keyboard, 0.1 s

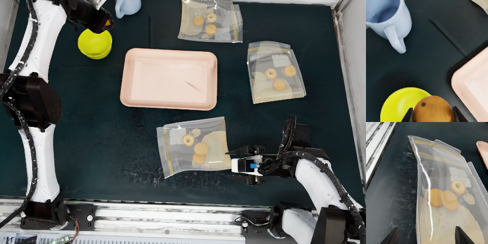R 136 845 169, -87 48 11, 0 -21 98, 56. L -228 771 586, 32 87 37, 77 -1 -64, 39. Camera 918, 0 94 33, 100 0 0

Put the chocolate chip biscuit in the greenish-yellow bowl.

L> a5 f4 x4
